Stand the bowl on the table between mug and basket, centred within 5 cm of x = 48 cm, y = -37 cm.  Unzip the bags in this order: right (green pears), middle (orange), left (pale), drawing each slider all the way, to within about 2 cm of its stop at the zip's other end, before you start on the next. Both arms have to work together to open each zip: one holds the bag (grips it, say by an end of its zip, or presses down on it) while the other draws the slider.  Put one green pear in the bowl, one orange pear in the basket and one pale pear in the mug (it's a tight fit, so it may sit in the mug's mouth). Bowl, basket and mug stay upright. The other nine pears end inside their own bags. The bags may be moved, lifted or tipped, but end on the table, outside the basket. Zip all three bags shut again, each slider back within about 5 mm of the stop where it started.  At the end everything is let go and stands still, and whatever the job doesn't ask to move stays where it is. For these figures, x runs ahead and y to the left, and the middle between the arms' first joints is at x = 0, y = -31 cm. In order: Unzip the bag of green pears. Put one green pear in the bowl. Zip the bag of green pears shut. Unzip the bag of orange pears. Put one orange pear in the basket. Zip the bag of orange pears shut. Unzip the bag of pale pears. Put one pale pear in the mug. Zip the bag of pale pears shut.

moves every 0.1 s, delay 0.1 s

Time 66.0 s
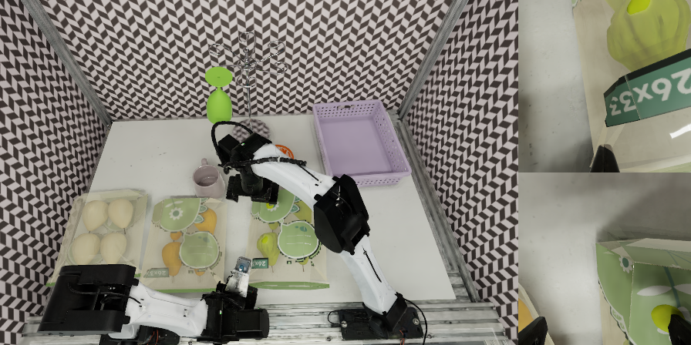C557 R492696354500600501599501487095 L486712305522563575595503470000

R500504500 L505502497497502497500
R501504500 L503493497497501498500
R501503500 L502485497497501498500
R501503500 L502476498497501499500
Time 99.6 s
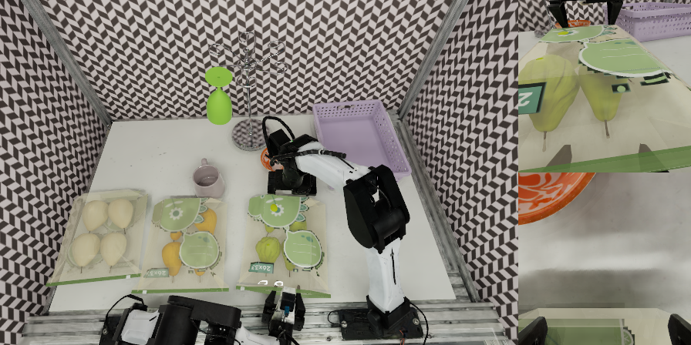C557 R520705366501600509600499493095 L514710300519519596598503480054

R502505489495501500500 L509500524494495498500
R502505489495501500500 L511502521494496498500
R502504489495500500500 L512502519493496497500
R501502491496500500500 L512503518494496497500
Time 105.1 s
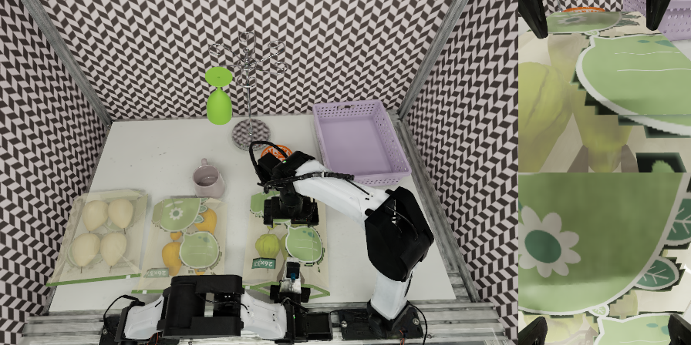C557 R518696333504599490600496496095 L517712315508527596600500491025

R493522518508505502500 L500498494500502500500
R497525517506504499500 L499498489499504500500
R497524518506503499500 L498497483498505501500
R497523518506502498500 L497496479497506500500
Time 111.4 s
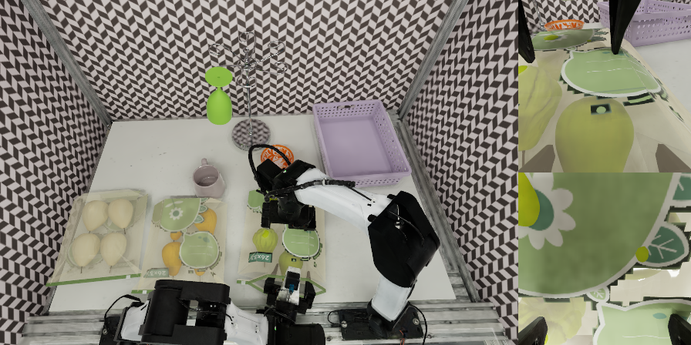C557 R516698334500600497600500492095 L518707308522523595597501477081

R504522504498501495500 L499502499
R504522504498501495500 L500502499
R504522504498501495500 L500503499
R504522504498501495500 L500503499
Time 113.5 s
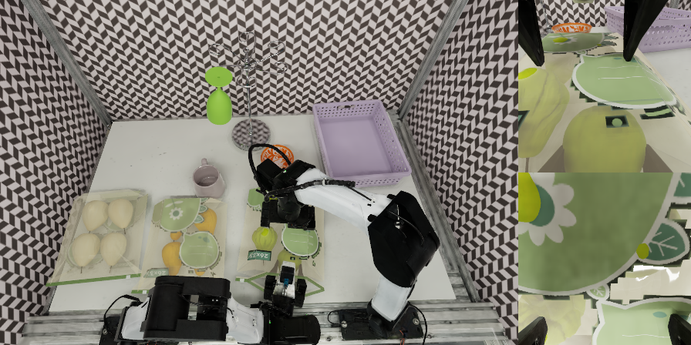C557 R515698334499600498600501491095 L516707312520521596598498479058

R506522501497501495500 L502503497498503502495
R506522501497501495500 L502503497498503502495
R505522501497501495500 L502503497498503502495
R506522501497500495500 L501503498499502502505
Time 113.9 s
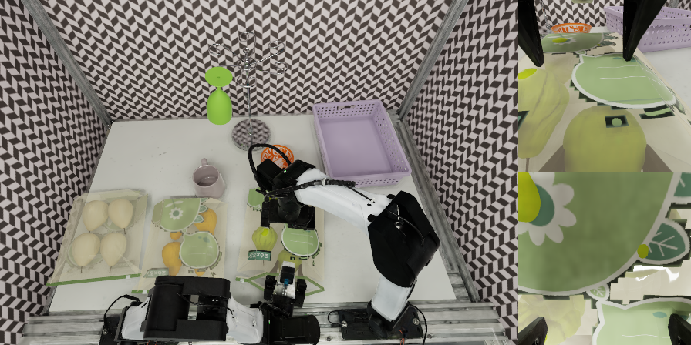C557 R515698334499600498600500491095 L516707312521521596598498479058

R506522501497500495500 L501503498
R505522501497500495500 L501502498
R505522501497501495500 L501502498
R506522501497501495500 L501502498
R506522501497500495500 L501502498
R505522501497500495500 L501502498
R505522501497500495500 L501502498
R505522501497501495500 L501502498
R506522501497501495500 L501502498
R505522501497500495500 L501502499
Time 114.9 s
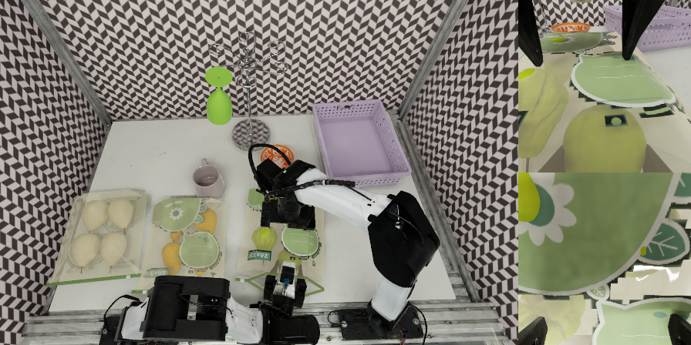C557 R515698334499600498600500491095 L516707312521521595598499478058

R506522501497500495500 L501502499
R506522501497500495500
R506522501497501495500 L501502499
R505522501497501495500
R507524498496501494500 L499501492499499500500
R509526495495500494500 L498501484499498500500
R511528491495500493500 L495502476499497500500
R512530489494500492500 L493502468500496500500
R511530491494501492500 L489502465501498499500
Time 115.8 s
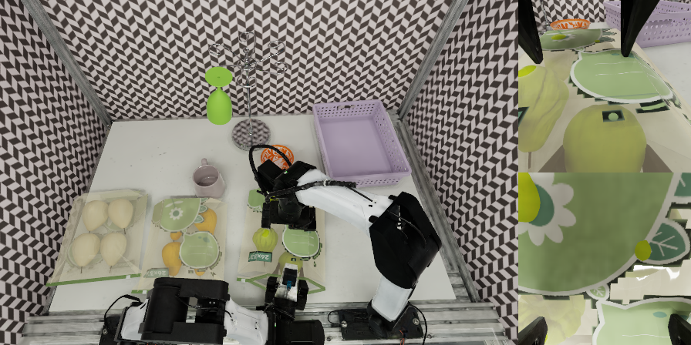C557 R516698333499600498600501492095 L517707308520524595598501479057

R511528493494501492500 L485502470502498498500
R510528497496501493500 L481505473504499497500
R510529500497501492500 L483505470504502497500
R510528505499500492500 L485505468504504497500
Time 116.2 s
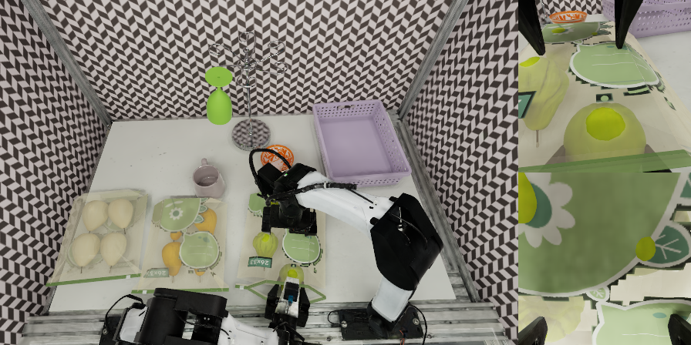C557 R516698329499600493600500491095 L516706299521528594598501478057

R510528508500500492500 L486505467503506497504
R510528509500500492500 L488495471500505496504
R510528509500500492500 L489487474497504495500
R500500500500500500500 L500500500500500500504
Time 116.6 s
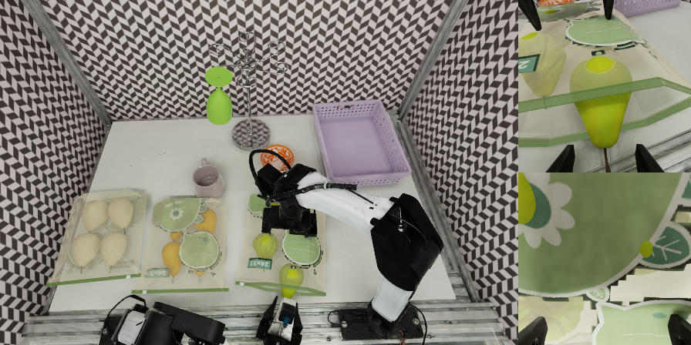C557 R516698329499600492600500491095 L512710287527536589595507469048

L500500500500500500500
L502500506503499498504
R500502507 L502496503505499495500
R499502511505500500500 L503493504506498493504
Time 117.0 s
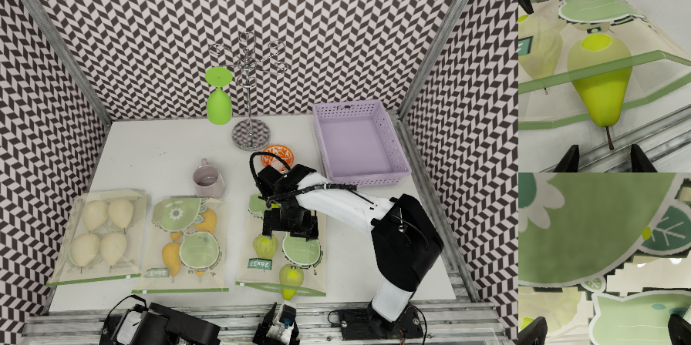C557 R516698326499599488600500491095 L511712285526544586593511466041

R499502512505500500500 L503491505507498492500
R499502511505500500500 L504490505508498491504
R499502511505500500500 L505490505508498490504
R499502511505500500500 L505489505508498491500
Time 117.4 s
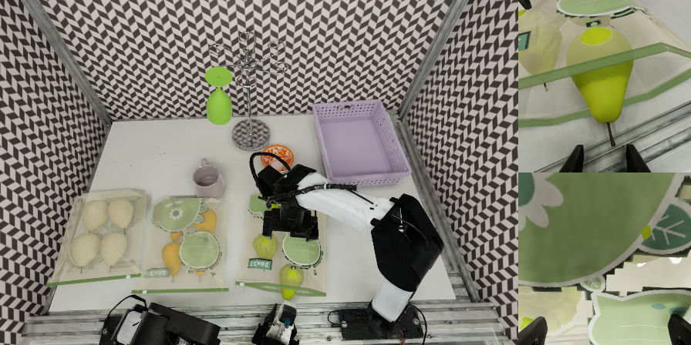C557 R516698326499599488600500492095 L510713284525546585593512466033

R498501511505500500500 L505490505508499492504
R499501509504500500500 L504490505508499493500
R499501508504501499500 L504492504507500495504
R499501508503501499500 L502493503506500497504
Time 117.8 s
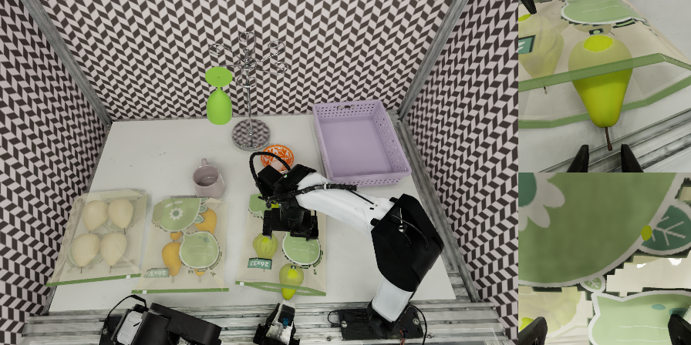C557 R516698326499599488600500492095 L511712285526542587594508468025

R499501508503501499500 L501495502504500499500
R499501508504500500500 L500497501502500500504
R499501509504500500500
R499501509504500500500 L500500500500500501504
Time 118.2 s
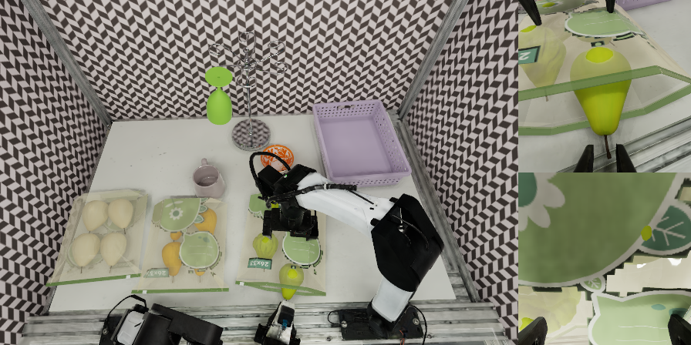C557 R516698327499599489600500492095 L512710286527537589595506468017

R499501508503501500500 L500500500500500501504
R499501508503501500500 L500501500
R499501508503501500500 L500501499500500501504
R499501507 L500500499
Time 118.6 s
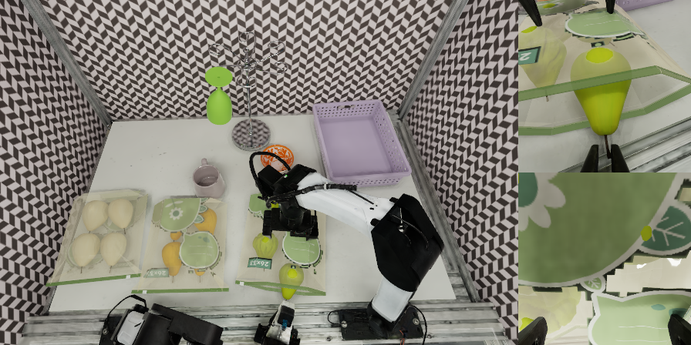C557 R516698327499599489600500492095 L512710286527537589595507468010

R499501506 L500500499499500501504
R499501506 L500500499499500500504
R499501506
R499501506 L500500499499500500504
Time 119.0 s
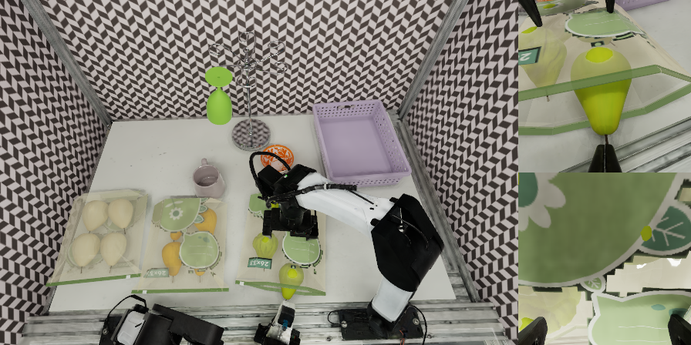C557 R516698327499599489600500492095 L512710286527537589595508468002

R499501506
R500501507 L500500499499500500504
R500501507
R502508504504501498500 L500498500500498497540
R505515501506501496500 L500495500501496494540
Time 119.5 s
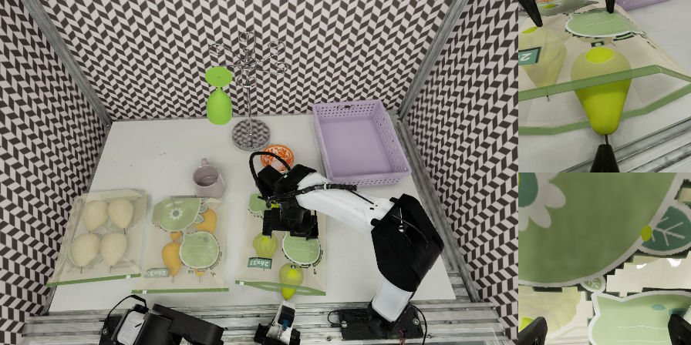C557 R516698327499599489600500492095 L512710286526537589595508469008

R509522499507503494500 L500493500502495492540
R512529497506503492500 L498493501504494491540
R511528503504503492500 L496495502505495494532
R509527507500503493500 L496496503504497497513
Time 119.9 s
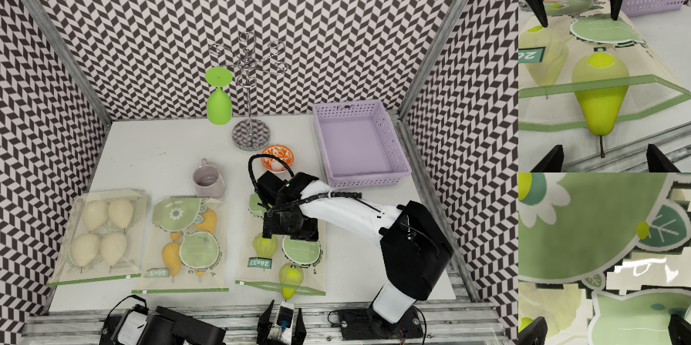C557 R516698327499600500600501492095 L513708285525535590596499473073

R509527515499503494500 L496497503504499499500
R508526522500503494500 L497497503503500500500
R508526529502503495500 L498498503503500500500
R507525534503503495500 L498498503503500501500
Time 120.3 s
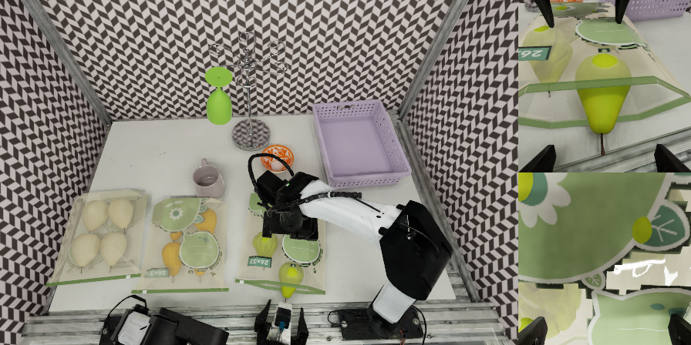C557 R516698328500600500600500491095 L512708285524534591597497475079

R506525536504503495500 L497499502
R505524538505503496500 L498500502
R505524536505502496500 L498501501
R505524534505502497500 L499502501
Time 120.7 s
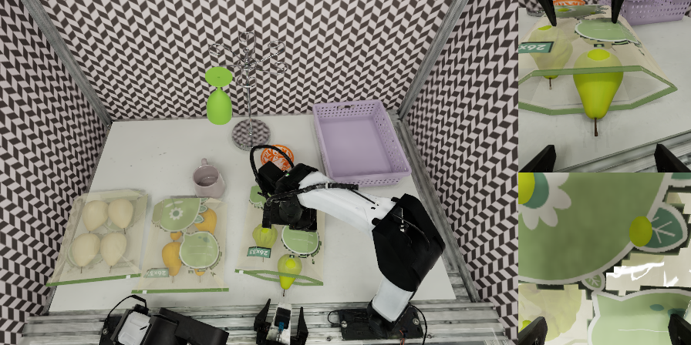C557 R516698335500600502599500490095 L512707286524532592597498475079

R506527524502501496500 L500502506501500501500
R507529513499501495500 L501501510502500500500
R509533503495500493500 L502501514
R512536496492500492500 L505499516503500498500
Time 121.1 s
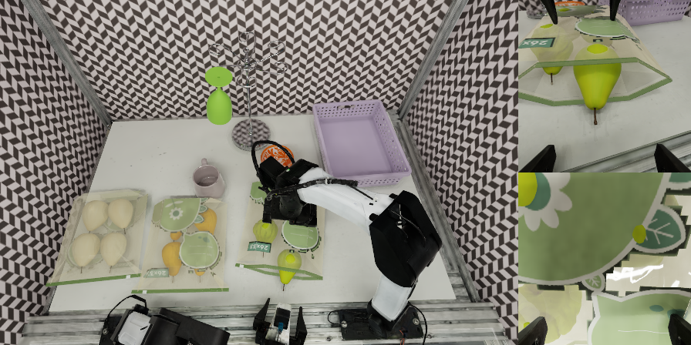C557 R517698338500600503599500489095 L511708287524530592597500474079

R513538491490500491500 L506497512
R515541486488500490500 L507494507501500497500
R515541486488500490500 L507493502500500497500
R515540487488500491500 L505493502
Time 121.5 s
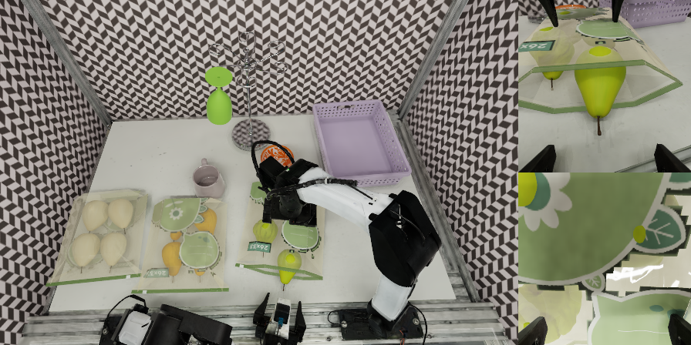C557 R517698338500600503599500489095 L511709290524528593597501475079

R514538488489500491500 L504494502
R514537488489500491500 L504494502
R514538488489500491500 L504494502
R514538488489500491500 L503494502
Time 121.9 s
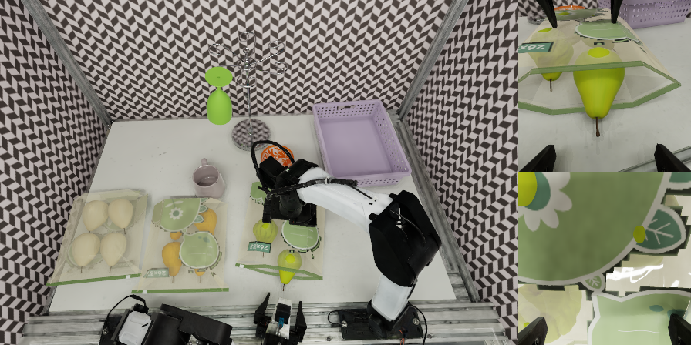C557 R517698338500600503599500489095 L512709290524528593597501474079

R514538487489500491500 L503494501
R514538488489500491500 L502495499
R514538488489500491500 L502497499
R514538488489500491500
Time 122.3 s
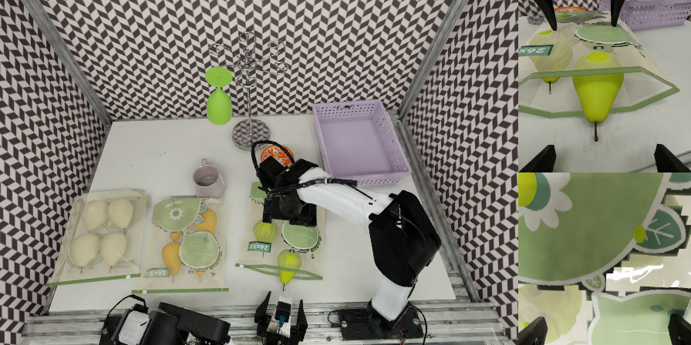C557 R517698338500600503599500489095 L512708290524528593597500475079

R514538488489500491500
R514538488489500491500
R514538488489500491500 L502500508
R514537488489500491500 L503500517501500499500
R514537488489500491500 L503500530502499499500
R514538488489500491500 L504501538503499499500
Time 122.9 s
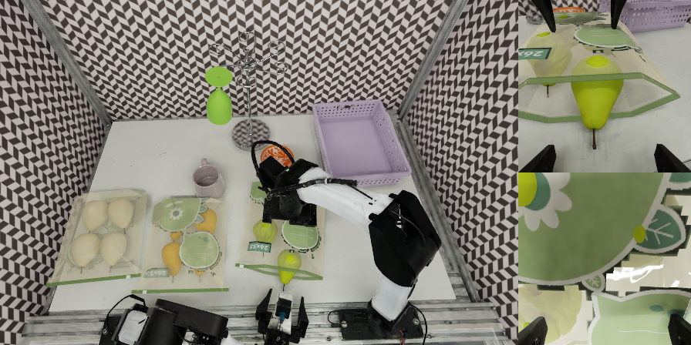C557 R517698338500600503599500489095 L513707294524528593597498475079

R515538488489500491500 L508502536
R514538488489500491500 L512500530502501499500
R514538488489500491500 L515498522501503498500
R514538488489500491500 L515499519501503498500
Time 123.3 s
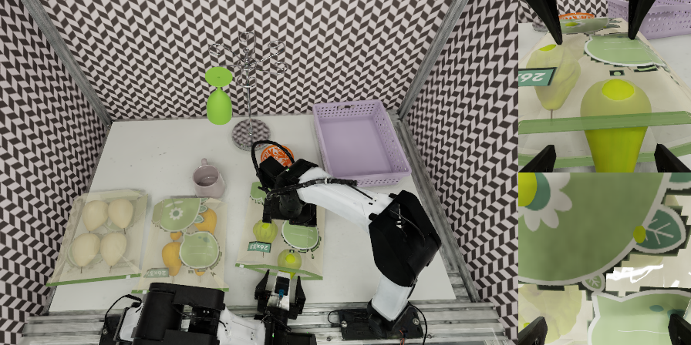C557 R517698338500600503599500489095 L512708306520525595598501479079

R514538488489500491500 L513501518500503498500
R514538488489500491500 L513503519499504498500
R514538488489500491500 L512507517498504499500
R514538487489500491500 L511507518498503499500
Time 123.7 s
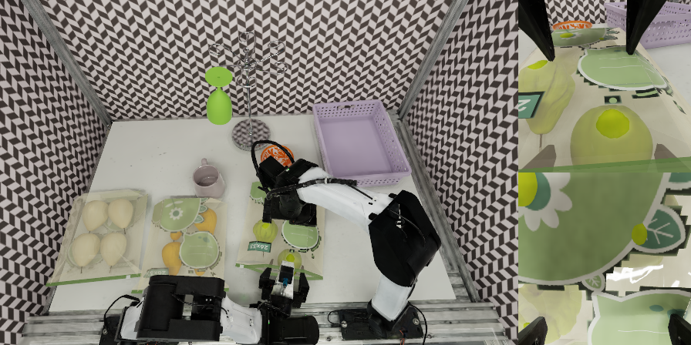C557 R517698338500600504599500489095 L515707312521523595598501478079

R514538486488500491500 L509507515498502498500
R514539485488501491500 L506508509498502498500
R513539483487501492500 L505507505499502497460
R513539483487501492500 L504507504499501497460
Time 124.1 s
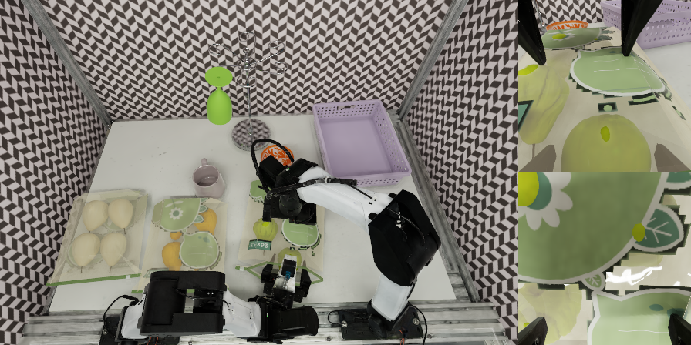C557 R517698340501600505600500490095 L516707315522524594597501477071

R513539483487501492500 L504507504499501498460
R513539482487501492500 L503507503499501499460
R514539482486501492500 L503506502499501499460
R514539482486501491500 L502506501499501499460
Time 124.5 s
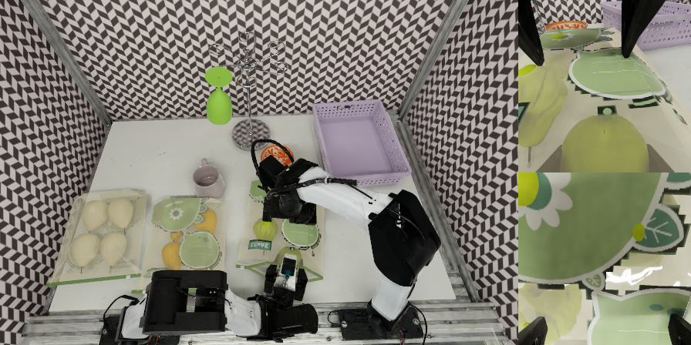C557 R517698340500600505600500490095 L517707316523524595597500477060

R514539482486501491500 L501505500
R513539482487501492500 L501505500
R513538483487501492500 L500505499
R513539483487501492500 L500505499
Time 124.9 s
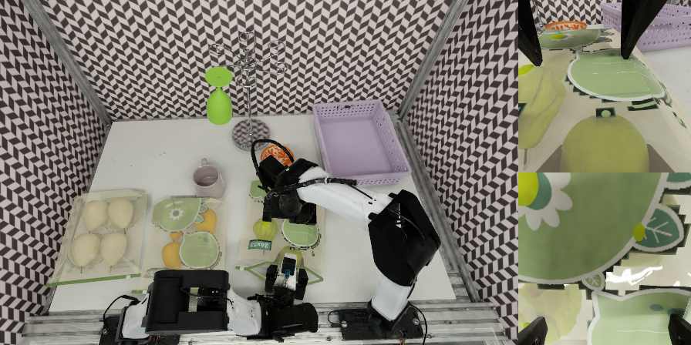C557 R517698340500600505600500490095 L517707317523523595597498477060

R513539482487501492500 L500505499
R513539482487501492500 L499505499
R514539482487502491500 L499504499
R514539482486501491500 L499504499
R514539482486501491500 L499504499
R513539482487501492500 L499504499
R513538483487501492500 L499504499
R513539483487501492500 L499504499
R513539482487501491500 L499504499
R513539482487501492500 L499503499
R514539482486501491500 L499503499
R515539487486501491500 L497503493498501502490
R515539491486501492500 L496503487497501502490
R515539491487501492500 L494502480496501503490
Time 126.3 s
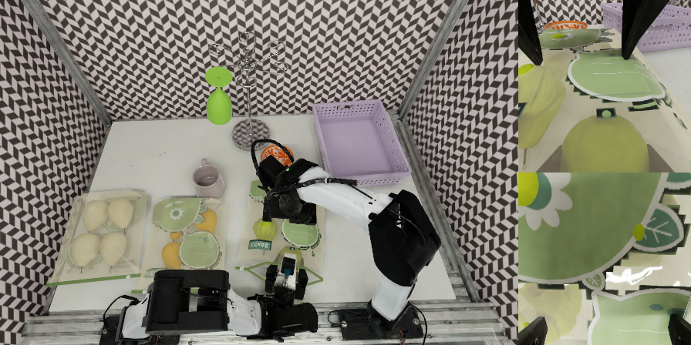C557 R517698340500600505600500490095 L517707317523523595597497478060

R516538490487501492500 L492502475495501504490
R516539490488501491500 L491502468495502506490
R516539490489501491500 L490501464494503506490
R516539490489501491500 L489499463493503506490
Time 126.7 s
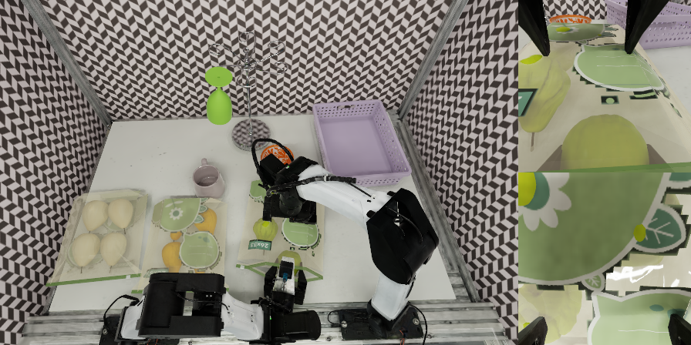C557 R517698340500600503600500490095 L516707312521526594598495479060

R516539490489501491500 L488498462491503506490
R516539490489501491500 L487495460489503507490
R516539490489501491500 L486492457487504508490
R516539490489501491500 L487480461486506507490
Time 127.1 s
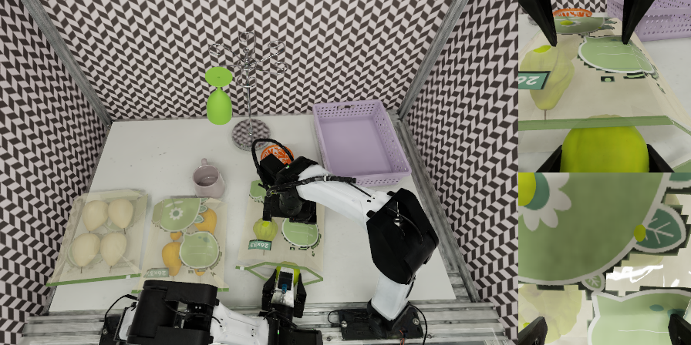C557 R517698340500600503600500490095 L514705304520531593598496480060

R516539490489501491500 L487469465485507506490
R512530495492501494500 L492449478486509506490
R508520499495501496500 L499424494490509502490
R504510503498501498500 L506429500496507497490
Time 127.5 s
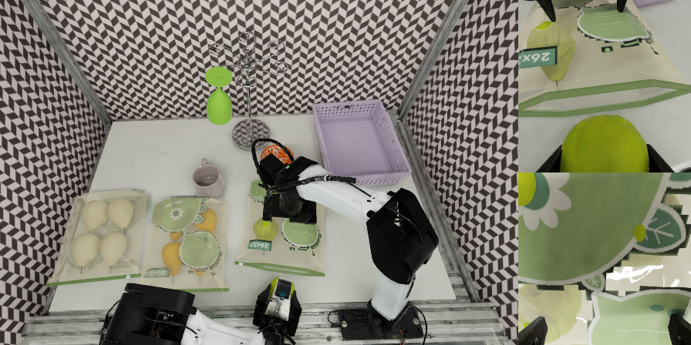C557 R517698340500600503600500490095 L510702294522550584596502473060

R500497508501501501500 L506448503500505497490
R503484506 L503471502504503499490
R505472505 L502481501505502500490
R524471498 L509472519501501501490
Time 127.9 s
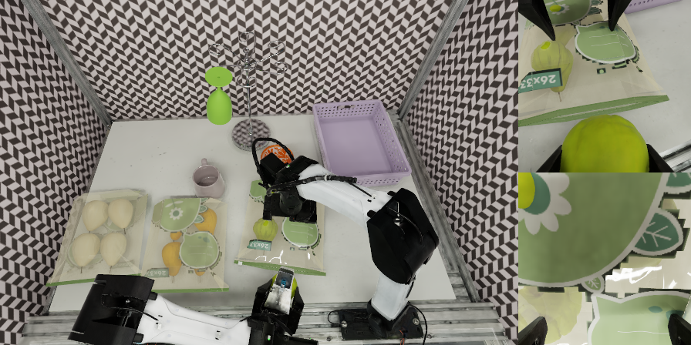C557 R517697341500600504599500490095 L511691294526556579595500469060

R542475489 L515465535497501502490
R567482478 L522464559491501504490
R579487473 L523467571488503505490
R580490472498497500500 L521472575488508505490
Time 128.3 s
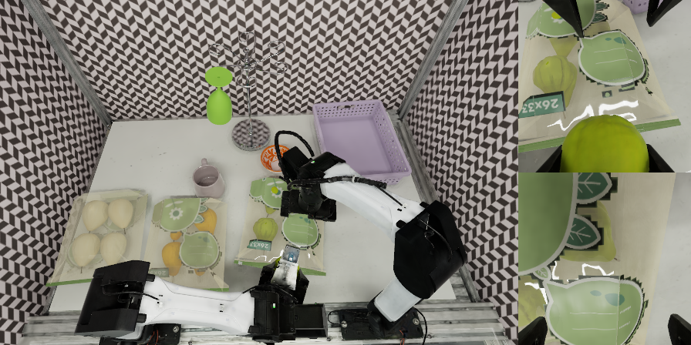C557 R532692339500600505599500486095 L513688307520564574596503472060

R577491472498495501500 L519479575488512505490
R558493477498494502500 L515489573490516505490
R541494481498493502500 L514492574492517504490
R517496488498492503500 L508490574495519501490
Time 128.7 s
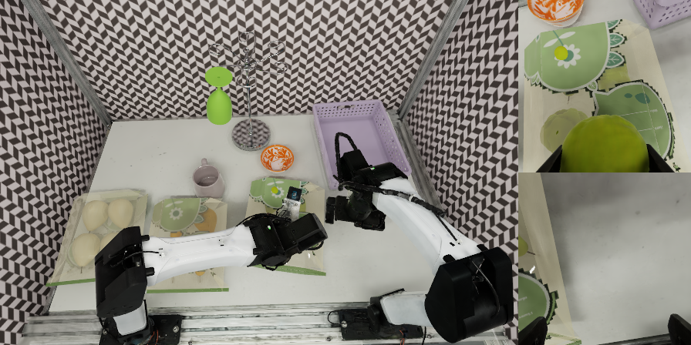C557 R559690332503600506598498482095 L514685335517577562595503469060

R503497492498493503500 L506485576497519498490
R496498495499495504500 L499484577500519496490
R495497496499497504500 L496483578503519495490
R495497496499498504500 L491485573505519495490
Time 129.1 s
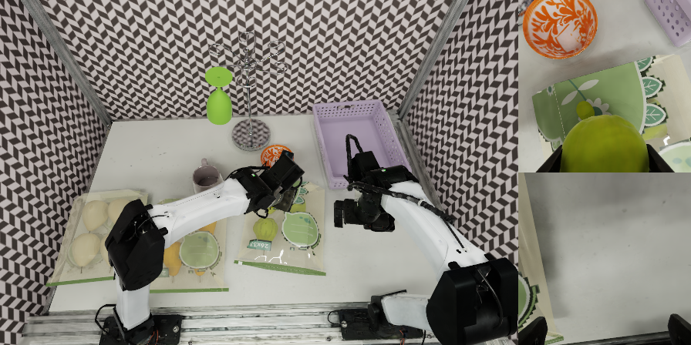C557 R562689331503600505599497489095 L509687360522583551591501459060

R495496497499499504500 L490484570507518495490
R496496497500500504500 L494482557508516495490
R497497499500500503500 L497480546510514495490
R498497500 L505479527510511495490
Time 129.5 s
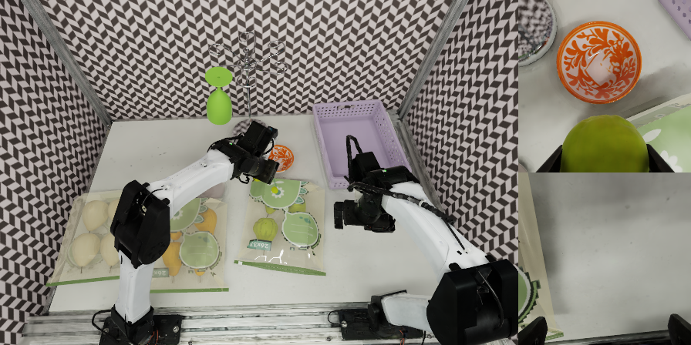C557 R561689330501600504599499490095 L499689381529584546586498449060

R498499501 L511479515509508496490
L516478510509506496490
R500499502 L515478511509504496490
R500499502 L513478511509502496490
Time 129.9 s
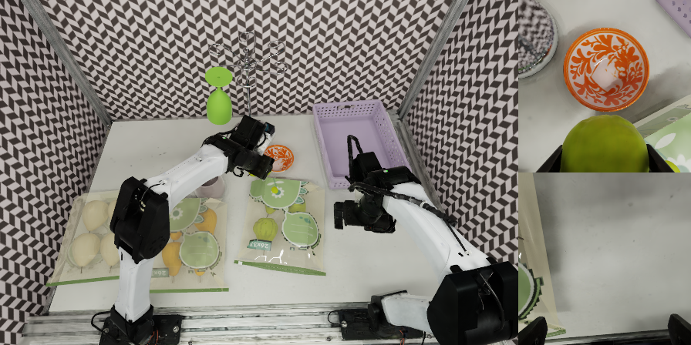C557 R561689329500600504599501490095 L498689383533584544583497444060

R500499502 L512479511509501497490
R500499502 L510481510508501497490
L508486507507500498490
L504492504504500499490
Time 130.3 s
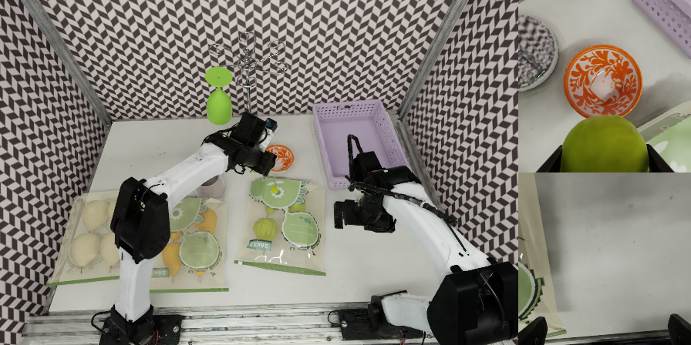C557 R561689330500600504599501490095 L501685385536580547581498442060

L500496501
L498498501
L498498500
L498499500
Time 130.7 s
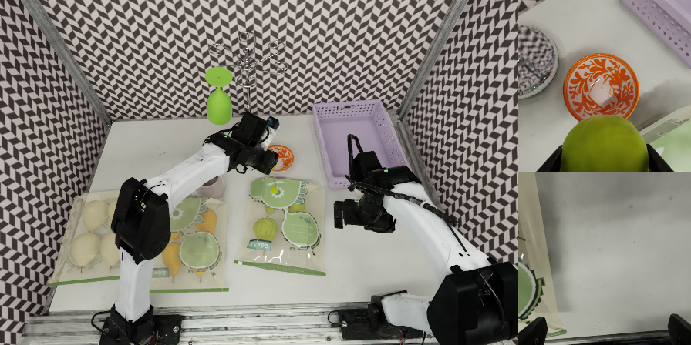C557 R561688330500600505599501490095 L502684386537579549581499442060

L498499500
L498499499
hold
hold
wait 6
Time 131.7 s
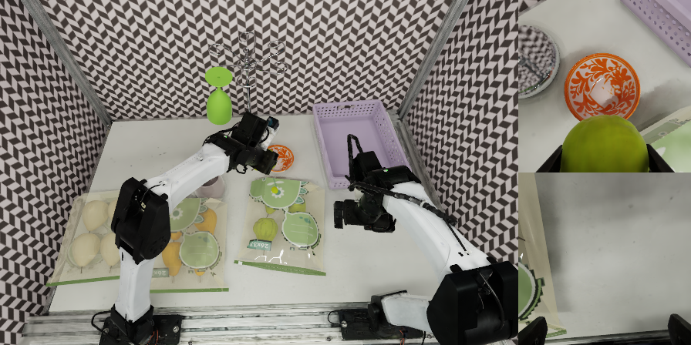C557 R561689330500600504599501490095 L501684386536579549581499442060

L499498500
L500497500
L500497500
L506502508
L511506516
L522515531
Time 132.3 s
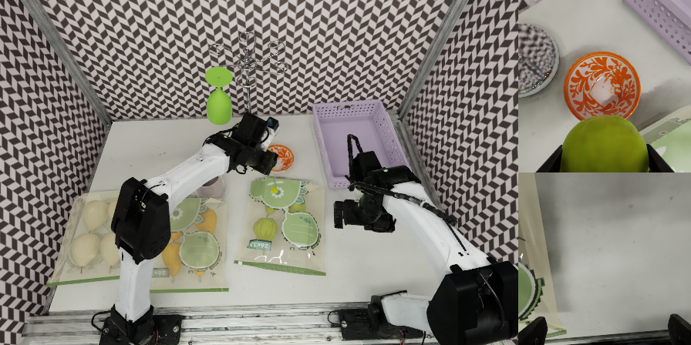C557 R561689330500600504599501490095 L502684386536579550581499442060

L530531542
L529553539496500503490
L523566531493500505490
L511565515493500505490
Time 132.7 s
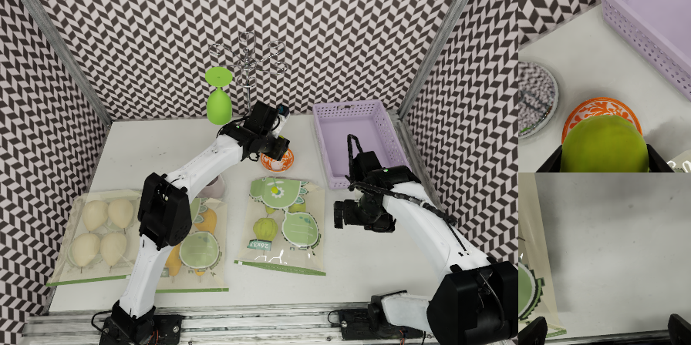C557 R561689330500600504599501490095 L511686400539575553581499442060

L505556506495500504490
L500545501497500502490
L501538503
L502531503
